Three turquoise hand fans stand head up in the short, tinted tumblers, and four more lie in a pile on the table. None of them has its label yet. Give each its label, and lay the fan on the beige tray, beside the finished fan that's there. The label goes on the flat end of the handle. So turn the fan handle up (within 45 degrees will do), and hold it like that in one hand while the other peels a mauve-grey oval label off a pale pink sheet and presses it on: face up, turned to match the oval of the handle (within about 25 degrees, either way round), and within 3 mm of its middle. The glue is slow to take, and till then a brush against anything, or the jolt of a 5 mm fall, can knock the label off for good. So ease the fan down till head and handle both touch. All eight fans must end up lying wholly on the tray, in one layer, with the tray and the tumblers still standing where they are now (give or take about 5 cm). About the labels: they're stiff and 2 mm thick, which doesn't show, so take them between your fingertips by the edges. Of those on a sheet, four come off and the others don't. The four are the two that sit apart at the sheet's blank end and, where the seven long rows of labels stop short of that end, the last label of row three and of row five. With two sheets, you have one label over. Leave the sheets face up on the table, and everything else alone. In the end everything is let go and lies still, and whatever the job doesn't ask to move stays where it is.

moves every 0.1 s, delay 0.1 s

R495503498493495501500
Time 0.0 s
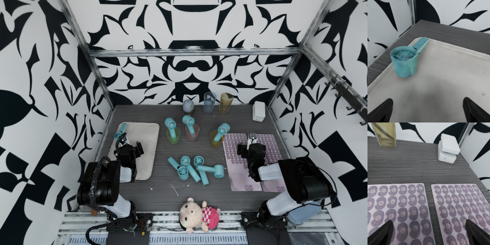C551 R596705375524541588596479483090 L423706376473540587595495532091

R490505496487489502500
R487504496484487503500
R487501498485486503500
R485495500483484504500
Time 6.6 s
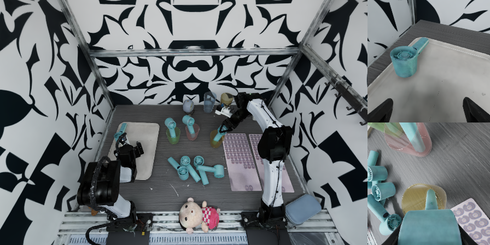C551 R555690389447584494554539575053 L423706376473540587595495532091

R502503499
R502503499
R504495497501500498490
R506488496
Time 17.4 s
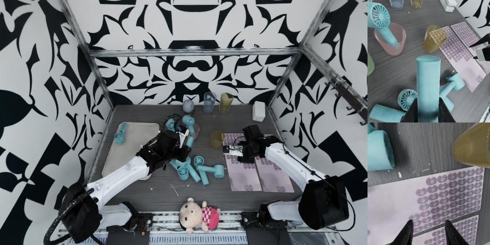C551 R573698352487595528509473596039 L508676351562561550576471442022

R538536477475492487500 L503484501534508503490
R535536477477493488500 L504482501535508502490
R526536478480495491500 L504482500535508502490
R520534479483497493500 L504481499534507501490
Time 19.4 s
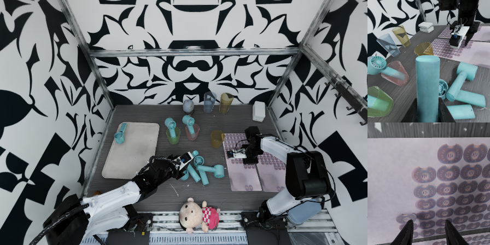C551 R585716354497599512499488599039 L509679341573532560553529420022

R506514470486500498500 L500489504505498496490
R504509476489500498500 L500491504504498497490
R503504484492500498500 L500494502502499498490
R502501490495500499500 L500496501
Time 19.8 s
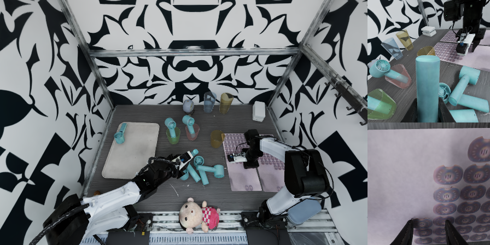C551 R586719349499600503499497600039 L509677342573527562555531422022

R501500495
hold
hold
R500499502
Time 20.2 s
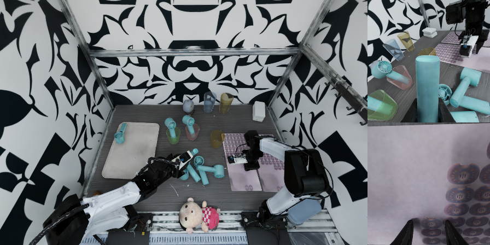C551 R587719346499600499499501600039 L509676342573526563555531423022

R500499503
R500499503
R500499503
R500499503
R500499503
R499499503
R499499503
R500499502
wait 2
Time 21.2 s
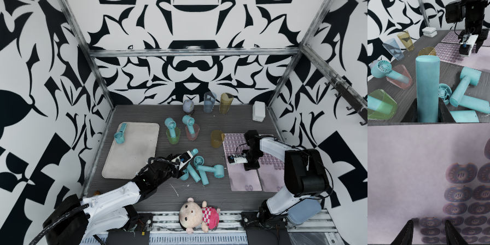C551 R587719346499600499499501600039 L509677342573527563555531423022

hold
L500498501
R500506500499500500500 L500498501
R501511499498500500500
R501511498 L500498501
R501508497498500500500
R501508497
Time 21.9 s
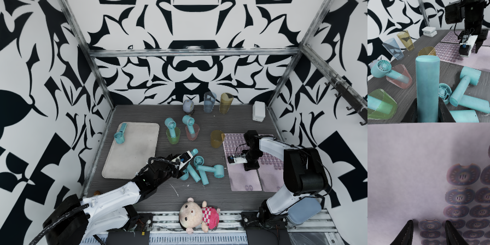C551 R587720347499600498499502600039 L509677342573527563555531423022

R501508497
R501508497
R501508497
R501508497498501500495
R500508497498501500495
R500508496498501500494
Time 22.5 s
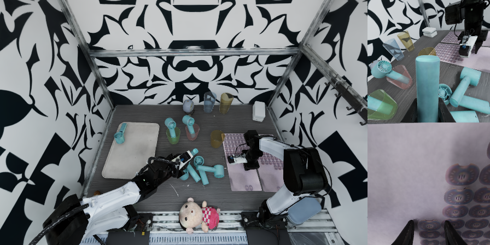C551 R587720347499600498499502600035 L509676342573527563555531423022

R501508495
R501508494497501500495
R501508494497501499500
R501508493497501499494
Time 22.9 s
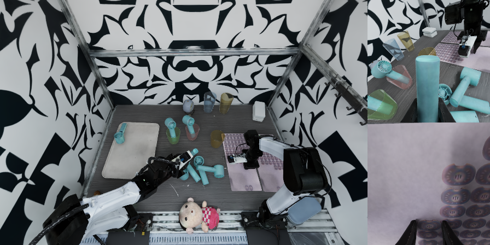C551 R587720348499600499499501600030 L509676342573527563555531423022

R501509492497501499500
R501509492497500499493
R501509492496500499494
R501503493498501500494
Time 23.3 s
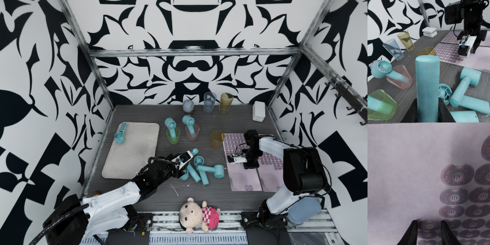C551 R587720348499600499499501600028 L509676342573527563555531423022

R501497494501501500504
R500492494502501500500
R500487495503501500500
R500480494504501500500
R499475493505501501500
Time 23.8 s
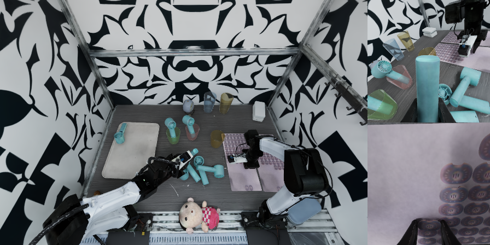C551 R587719348499600501499499600027 L509676342573527563555531423022

R495471491504503502500
R491469488502505503500
R483468487499509505500
R476465488498512507500
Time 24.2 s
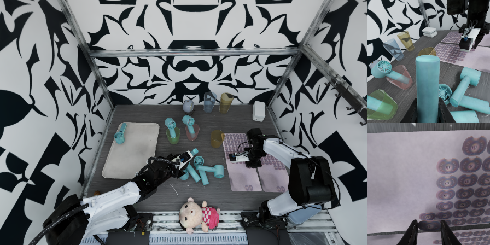C551 R587712347499600506502494600027 L509676342573527563555531423022

R466464488496514509500
R462465485494516511500
R461466485493516511500
R461467484492517511500
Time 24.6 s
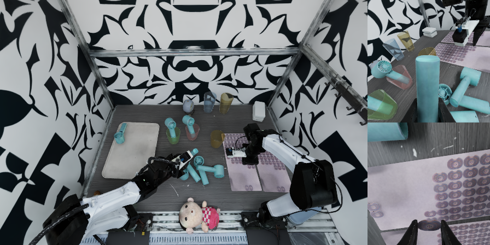C551 R578702347493600505512496599027 L509676342573527563555531423022

R461467485492517511500
R461468485492517511500
R461469484491516511500
R461470484490516511500
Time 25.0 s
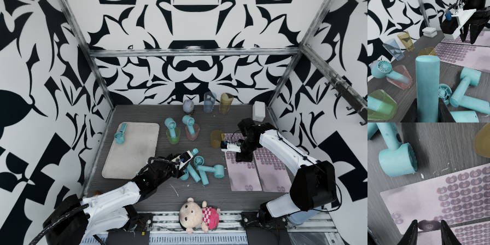C551 R567693346485599503525501597027 L509676342573527563555531423022

R461470485490516511500
R461470485489516511500
R461470485489516511500
R461470485489516511500
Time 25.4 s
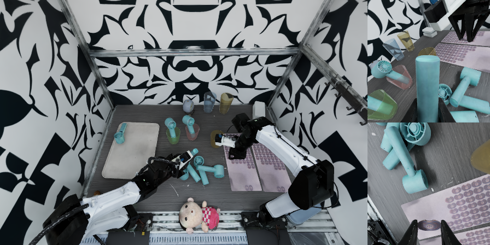C551 R556684345476597500537509592027 L509676342573527563555531423022

R462470485490516511500
R462469486490515511500
R461469487490515511500
R460469488489515511500
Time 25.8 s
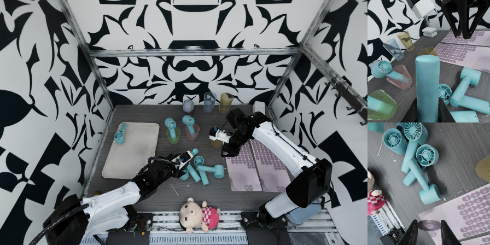C551 R546675344467594498547519586027 L509676342573527563555531423022

R460470488489515511500
R460470488489515511500
R460470488489515511500
R459470489489515511500
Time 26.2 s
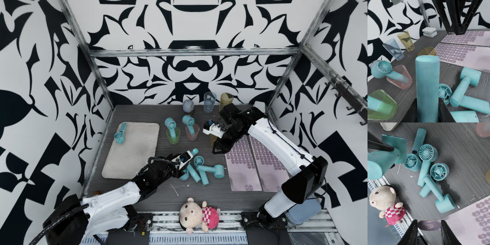C551 R535667343458591496556529578027 L509676342573527563555531423022

R462475490490513510500
R467480491492511508500
R472484492493509507500
R480487495496506506500
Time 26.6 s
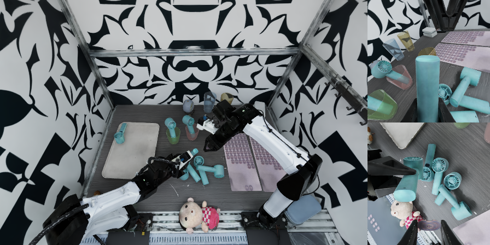C551 R525661342452588495562538569027 L509676342573527563555531423022

R481489496497505506500
R482490497499503506500
R480490497500502507500
R480490498500501507500
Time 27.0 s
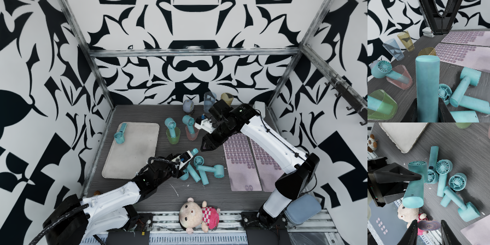C551 R522660342451587494565541564027 L509676342573527563555531423022

R482493498501500506500
R483496497501499505500
R484497495501499505500
R486497495501499504500
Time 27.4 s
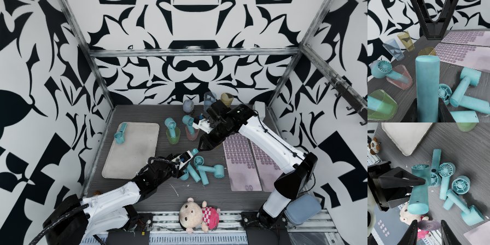C551 R519660342449586495564542564027 L509676342573527563555531423022

R489498496500499504500
R491497496500500503500
R492497496500500503500
R492497496500500503500
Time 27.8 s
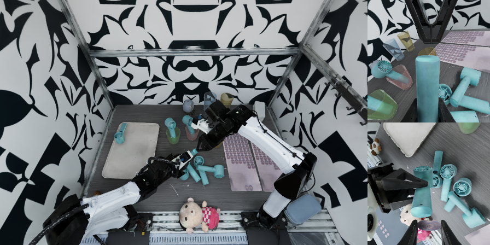C551 R518660341448585495564542564027 L509676342573527563555531423022

R492498496500499503500
R494498497
R496497497
R498497498
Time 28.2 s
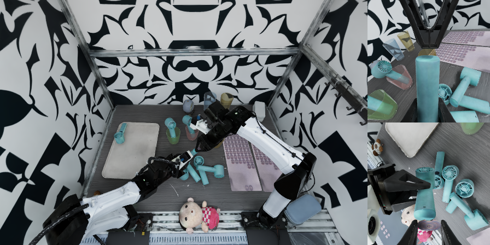C551 R516661341447585495563543565028 L509676342573527563555531423022

R499497498
R500498499
R501498499
R501498499
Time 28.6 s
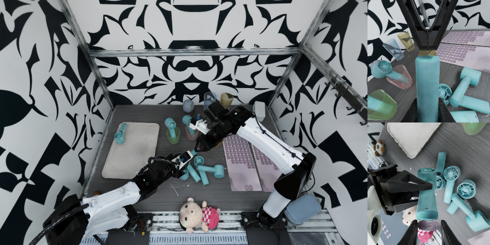C551 R516660341446584494562544565028 L509676342573527563555531423022

R501498499
R501498500
R501498500
R501498500
R501498500
R501498500
R499499500
R497499500
R496501500
R495502500
R495504500
R496505501
R497505501
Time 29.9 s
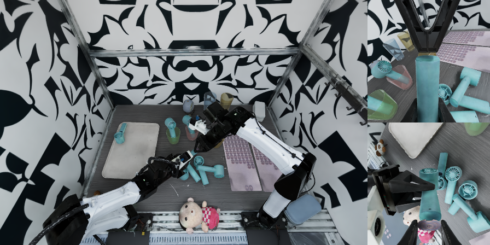C551 R515660340446584494562544565028 L509676342573527563555531423022

R498503501
R499502501
R499502501
R500502501
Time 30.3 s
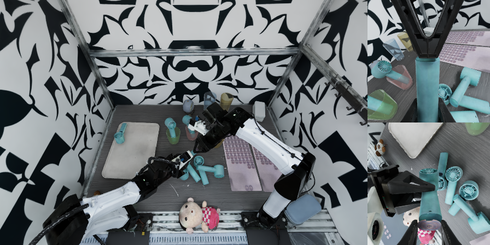C551 R514661340446584494562544565028 L509676342573527563555531423022

R500501501
R500501501
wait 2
R500502502
R498503503
R498504502
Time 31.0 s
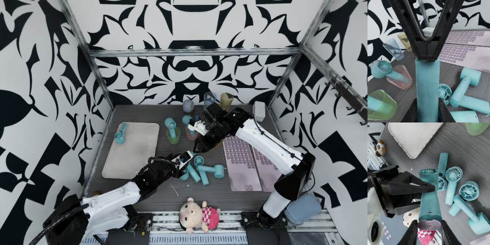C551 R514661340446584494562544565028 L509676342573527563555531423022

R498506501
R499506500
R500504500
R500502501
